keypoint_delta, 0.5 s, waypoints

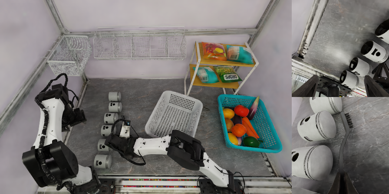R -159 815 379, -30 63 72, 92 40 4, 8. L -356 663 361, -4 100 7, 88 0 48, 74. Camera 852, -1 78 63, 100 2 0

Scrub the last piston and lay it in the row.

R501515500506508496491501496 L500500500496500497504500501
